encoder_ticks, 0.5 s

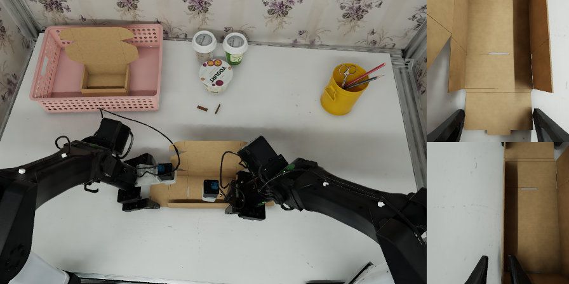R joints 38 93 47 -24 -25 -46, 204 -42 41, -2 53 -85, 100 1 -2, 21. L joints -17 98 46 -29 32 71, 251 137 17, -2 -55 -83, -100 1 2, 76. Camera -24 -2 842, 44 0 -90, -1 -100 0
2480,3109,2580,1776,1762,1525,21,1859,3163,2573,1716,2417,2861,76

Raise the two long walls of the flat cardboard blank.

2480,3111,2588,1771,1762,1525,15,1859,3163,2573,1716,2417,2861,87
